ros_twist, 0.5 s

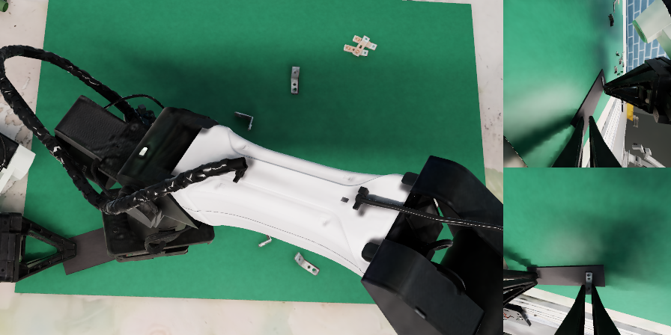R 202 38 24, -4 13 -99, 16 -98 -14, 7. L 195 132 19, 7 -85 -52, -18 -52 83, 7. Camera 1 -3 854, 32 -8 -94, -4 -100 7

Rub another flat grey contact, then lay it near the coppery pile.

right_twist: {linear: {x: -0.049, y: 0.168, z: 0.003}, angular: {x: -0.02, y: -0.01, z: -0.01}}
right_gripper: {position: 0.000}
left_twist: {linear: {x: 0.001, y: -0.001, z: 0.001}, angular: {x: 0.00, y: -0.01, z: 0.00}}
left_gripper: {position: 0.007}
